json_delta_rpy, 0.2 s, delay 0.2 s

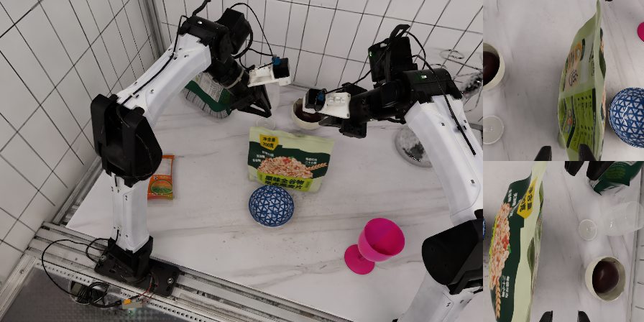R 387 -38 265, 24 58 -78, 90 16 40, 17. L 391 100 249, 10 -66 -74, -98 -19 4, 20. Camera -120 6 808, 53 16 -84, 30 -95 1

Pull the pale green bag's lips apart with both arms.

{"right": {"position": {"x": -0.1, "y": 0.1, "z": 0.6}, "rotation": {"roll": -0.3, "pitch": -0.3, "yaw": 0.2}, "grip": 0.17}, "left": {"position": {"x": 0.3, "y": 0.5, "z": 0.1}, "grip": 0.21}}
